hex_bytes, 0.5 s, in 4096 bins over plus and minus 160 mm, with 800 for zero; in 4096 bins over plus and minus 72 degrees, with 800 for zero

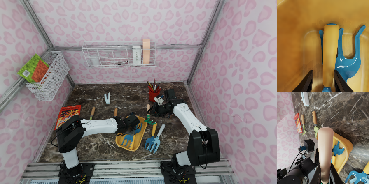R 62 704 439, -73 65 19, 65 75 -7, 16. L -71 840 385, 14 92 37, 96 -3 -29, 35. Camera 873, -1 75 66, 100 2 0

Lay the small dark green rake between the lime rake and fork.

7FD7FE7FC8057FF7FEFFF92C7E75477F37F27EEA1D
